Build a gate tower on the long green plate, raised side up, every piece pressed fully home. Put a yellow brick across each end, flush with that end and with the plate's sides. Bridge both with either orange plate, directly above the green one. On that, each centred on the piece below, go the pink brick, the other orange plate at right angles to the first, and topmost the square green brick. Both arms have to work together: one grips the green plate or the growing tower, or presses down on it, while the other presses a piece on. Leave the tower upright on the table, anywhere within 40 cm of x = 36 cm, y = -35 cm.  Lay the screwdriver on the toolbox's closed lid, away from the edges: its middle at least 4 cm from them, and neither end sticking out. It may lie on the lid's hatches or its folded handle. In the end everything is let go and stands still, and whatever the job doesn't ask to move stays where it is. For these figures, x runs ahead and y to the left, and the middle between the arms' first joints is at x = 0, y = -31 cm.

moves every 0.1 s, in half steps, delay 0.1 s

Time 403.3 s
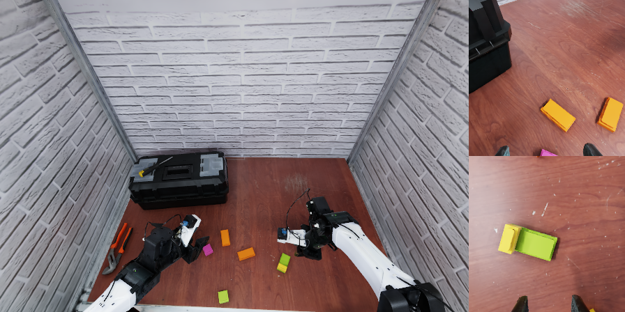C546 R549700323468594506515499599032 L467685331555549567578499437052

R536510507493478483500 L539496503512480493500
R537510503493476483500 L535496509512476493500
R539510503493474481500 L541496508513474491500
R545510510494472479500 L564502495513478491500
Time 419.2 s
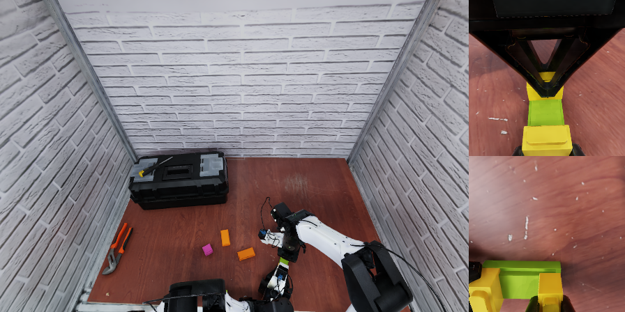C546 R542716323501600498542501591015 L537719311542534584589501455030

R499480504
R498482508
R498486508
R497486510
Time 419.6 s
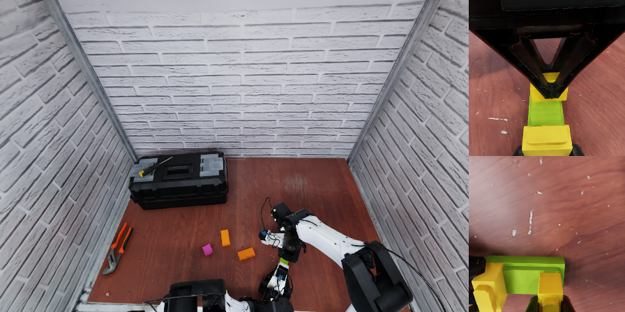C546 R543715322501600497542502591015 L537719311542534584589501455030

R497486510
R497488510
R497486510
R495486509
R495488509
R498490508
R499492502
R500494500
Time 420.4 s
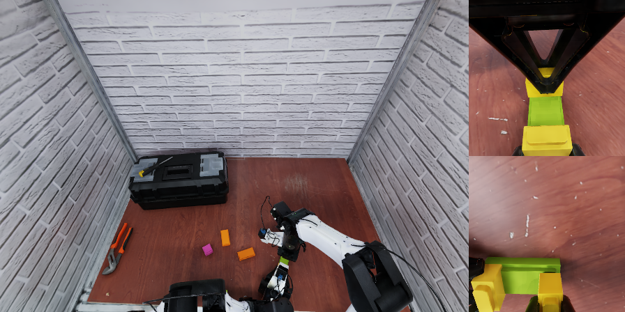C546 R542715323501600498542502591015 L537719311542534584589501455030

R500494500
R499494502
R499496502
R499496502
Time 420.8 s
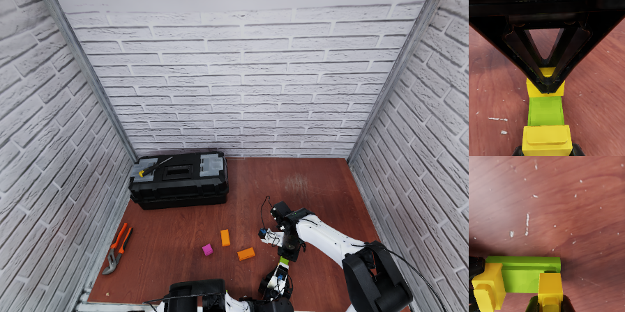C546 R542714323501600498543501590015 L537719311542534584589501455030

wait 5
R500506500
R500512500
R500512500
R500514500
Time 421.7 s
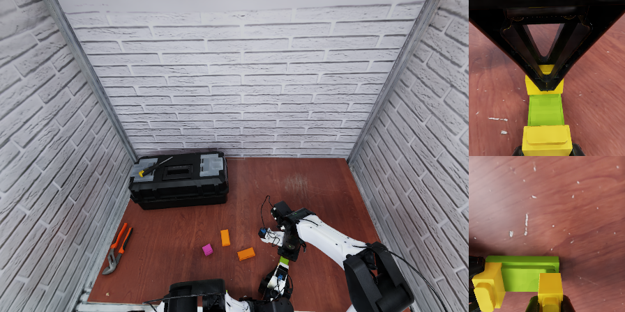C546 R542714324501600499543501590015 L537719311542534584589501455030

R501516498
R501516496
R504516495
R504516493
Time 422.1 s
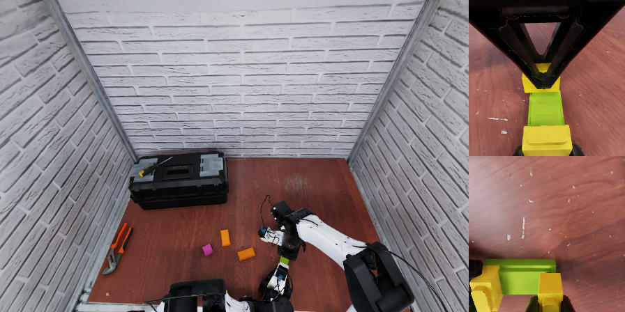C546 R542714325500600500543500590015 L537719311542534584589501455030

R504516493
R504514495
R501510496
R501508498
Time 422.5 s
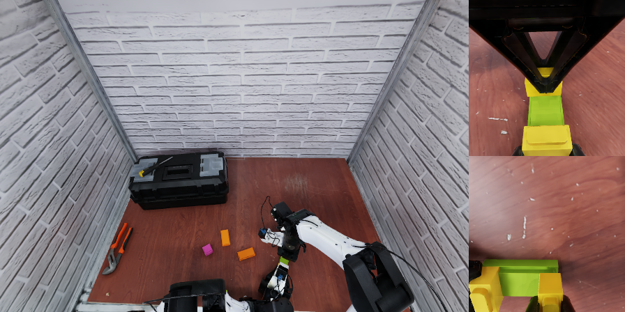C546 R542715324500600500543500590015 L537719311542534584589501455030

R501508498
R501506498
R501504498
hold
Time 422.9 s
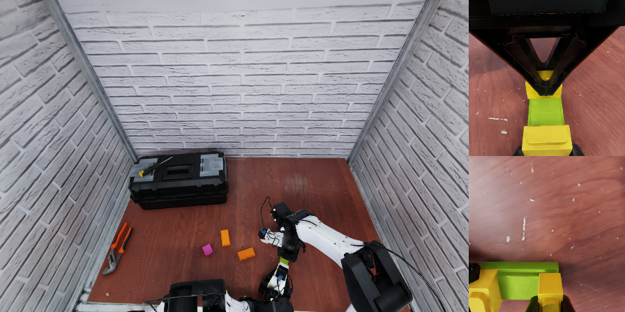C546 R542716324501600499543501590015 L537719311542534584589501455030

hold
hold
hold
hold
R501500498
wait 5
R501500496
R501500496
R501500496
R501500496
R501500496
R501498496
hold
hold
hold
hold
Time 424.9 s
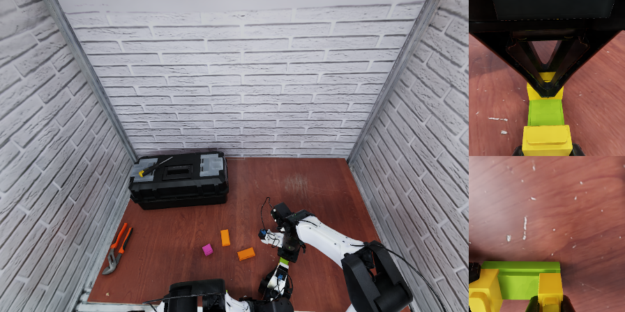C546 R542716324501600499543501590015 L537719311542534584589501455030

hold
R501500498
hold
R501504496
R502506494
R505512491
R506518487
R506522487
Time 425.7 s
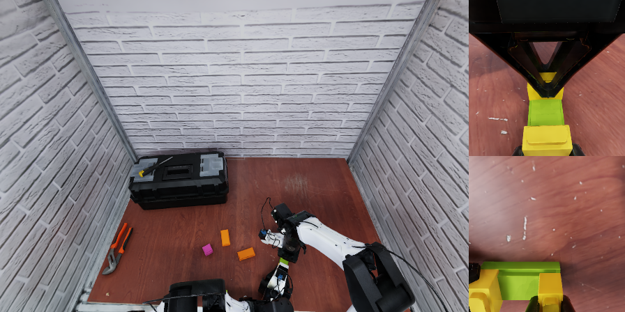C546 R542716323500600501543499590015 L537719311542534584589501455030

R506526487
R506518487495498496490
R506518487495498496490
R506518487493500496490
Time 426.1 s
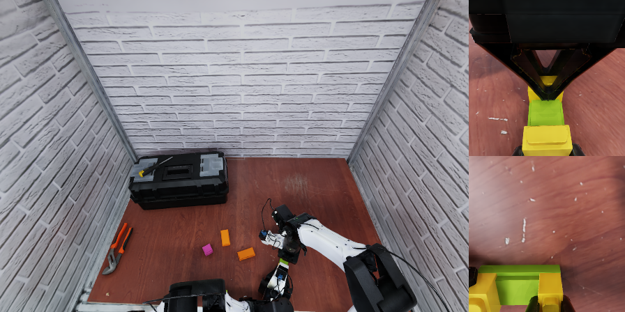C546 R542717323499600502543499590015 L537719311542534584589501455030

R506518487493500496490
R504508495493500496490
R499498502493498496490
R499498502493498496490
R499498502495500496490
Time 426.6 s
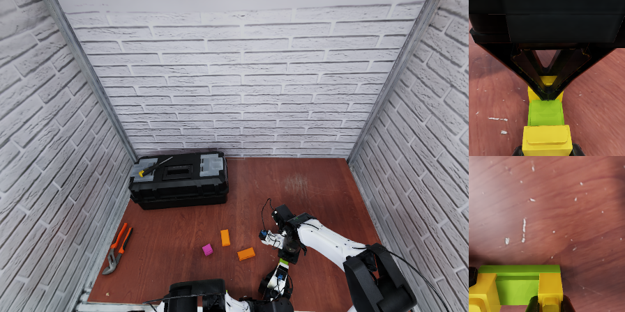C546 R542717323499600501543499590015 L537719311542534584589501455030

hold
hold
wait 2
R500496500500500500490
R500498500502500501514
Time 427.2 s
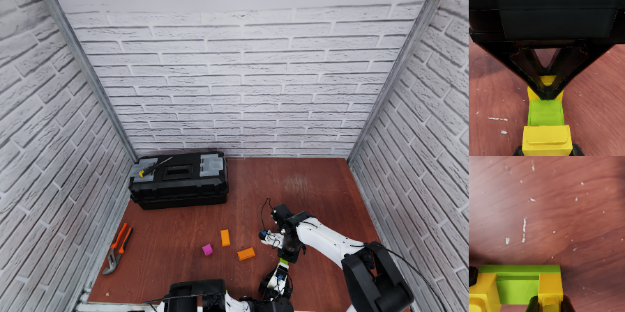C546 R542717324500600500543500590015 L537719311542534584589501455030

R500498500502500501514
R500498500502500501512
R496498507
R495498509505500504500
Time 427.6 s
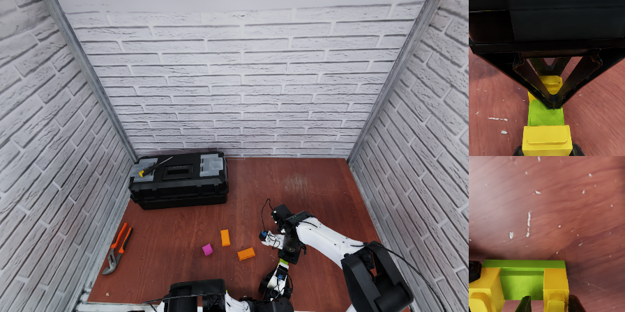C546 R543717322501600498543502590027 L537719311542534584589501455030

R495498511505500504500
R493480515505500504500
R490460518505500504500
R490444518
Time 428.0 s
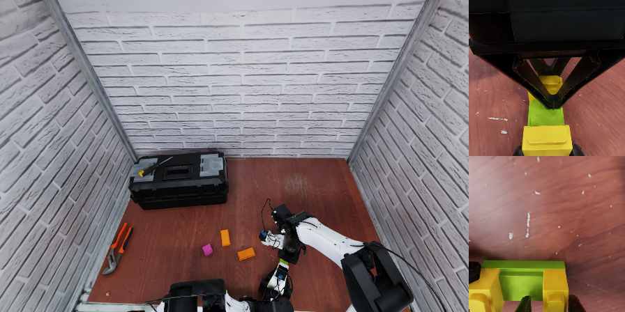C546 R543716323501600498543501590027 L537719311542534584589501455030

R493430517505500504500
R466426517503514503500
R438422519503530503500
R415440524503540503521
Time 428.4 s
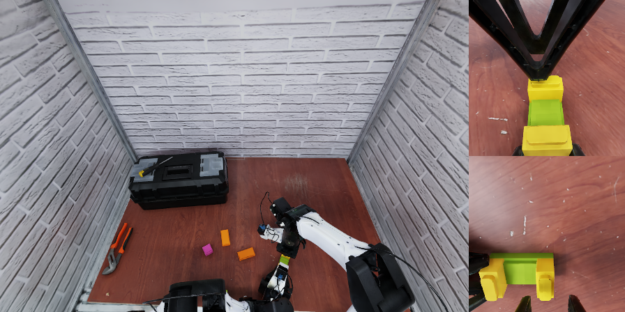C546 R538706327499600502546499589027 L537719311542534584589501455030

R412468521498548501521
R438494512492546498511
R439498515494548498500
R433494519498550501500
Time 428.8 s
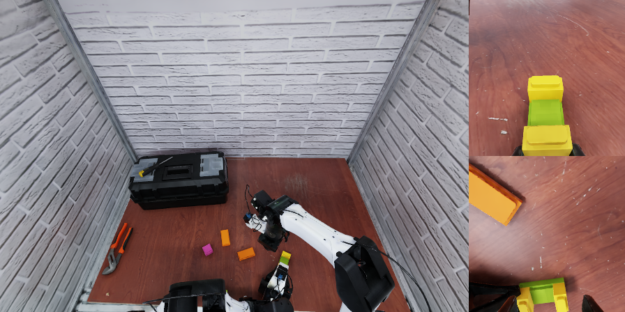C546 R525703330499600501561500579048 L537719311542534584589501455030

R435492522501544502500
R430494524501546502500
R425496525501548502500
R434496526501544502500
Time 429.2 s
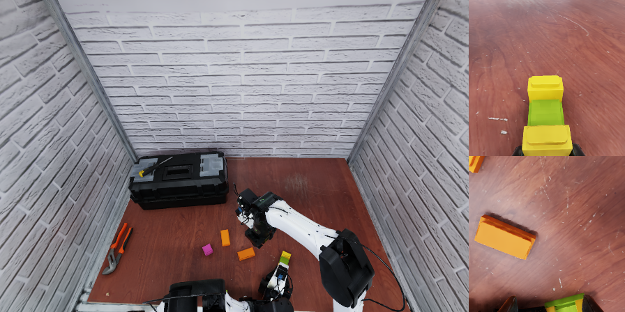C546 R515702333498600502574500568048 L537719311542534584589501455030

R430498524502544501500
R430500524500548500500
R436500524501544498500
R434504524501544498500
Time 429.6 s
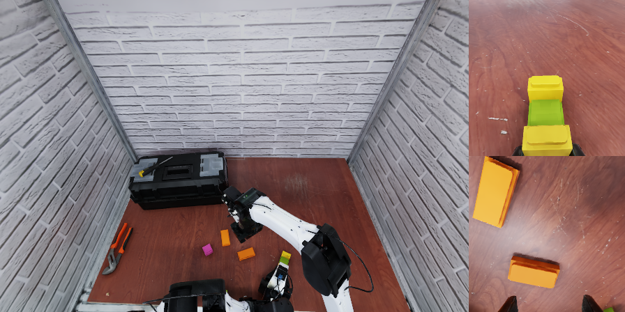C546 R500703337497600503587501550048 L537719311542534584589501455030

R435506522499546498500
R441504522499542498500
R449514516495538494500
R464520510492534493500
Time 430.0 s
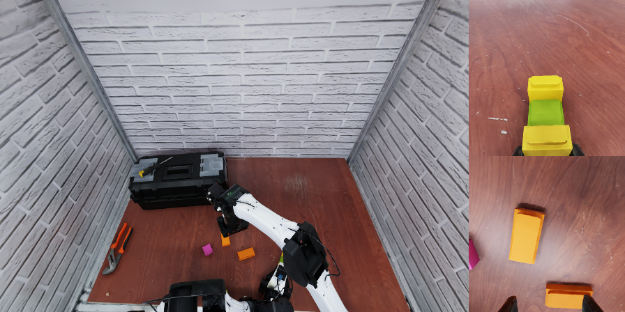C546 R490703341497600504593502536048 L537719311542534584589501455030

R472522508492530493500
R480522504492524493500
R485518502492520493500
R485514500493516496500
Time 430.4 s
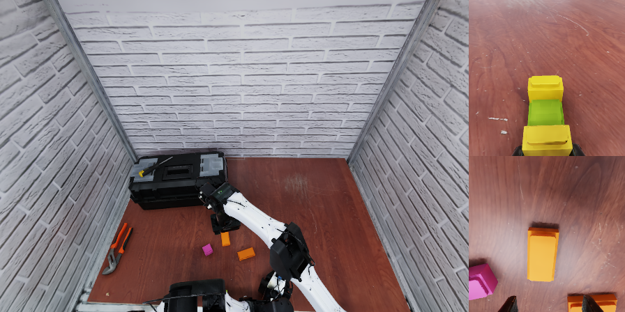C546 R484706343499600501598501522048 L537719311542534584589501455030

R493510496493512496500
R500514492493508496500
R502518492495504496500
R500522494
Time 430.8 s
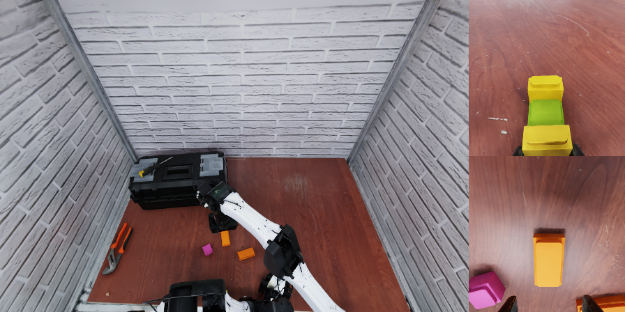C546 R483708343500600499598500518048 L537719311542534584589501455030

R499526496
R494516500
R491506503
R490492505505502506500
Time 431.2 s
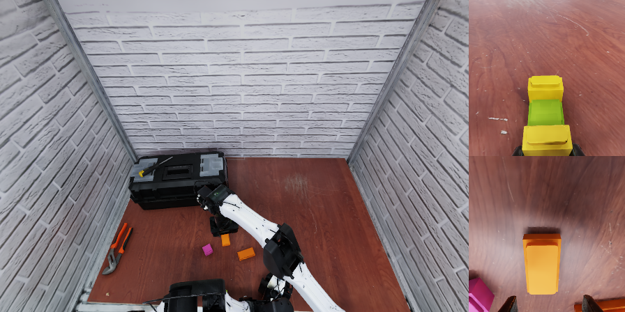C546 R484712342504600496598497518048 L537719311542534584589501455030

R490490505505502506500
R491490503505502506500
R491486503505502506500
R493484504505502506500
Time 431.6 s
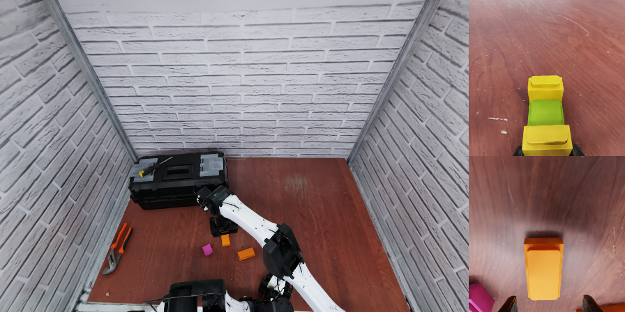C546 R484714342503600497598497518048 L537719311542534584589501455030

R494480505505502506500
R497482503
R499488502
hold
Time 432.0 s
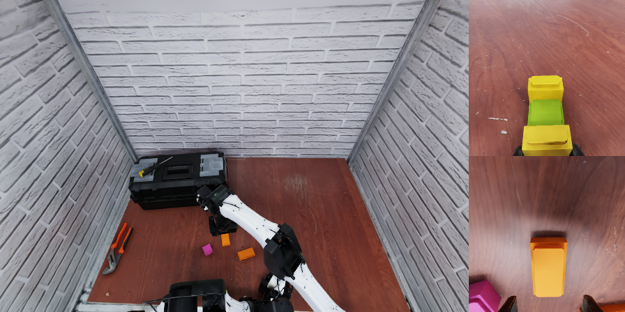C546 R483711343501600499599500517048 L537719311542534584589501455030

R502504499
R502506499
R502504501
hold
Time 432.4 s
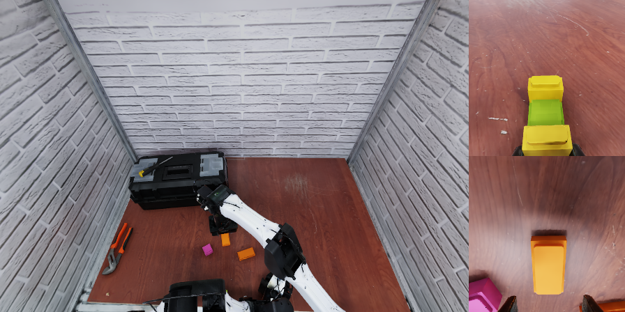C546 R483711343501600499599500517048 L537719311542534584589501455030

hold
R500518500
R500532500
R500538500
R495522503
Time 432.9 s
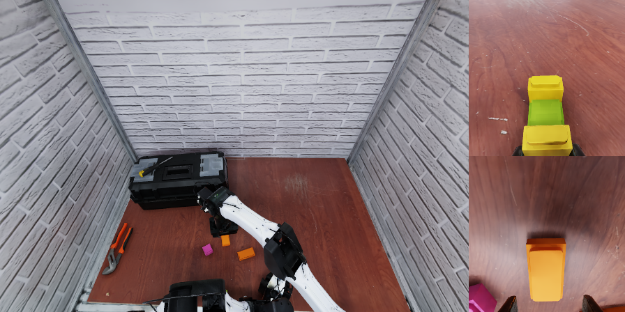C546 R484716342503600497599498517048 L537719311542534584589501455030

R491510508
R491506508
R494508505
R495510503
